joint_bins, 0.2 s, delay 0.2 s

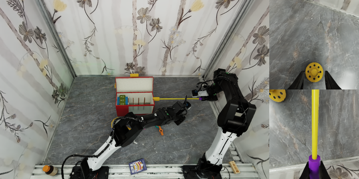R joints -17 117 107 -73 -9 -108, 413 -402 137, 16 11 -98, 99 1 16, 15. L joints -60 139 109 -12 0 -1, 325 -252 63, 38 -64 -66, -86 -50 0, 38. Camera -123 75 891, 63 -2 -77, -1 -100 1

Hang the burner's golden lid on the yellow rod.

128 128 128 128 128 128 2 128 128 128 128 128 128 102
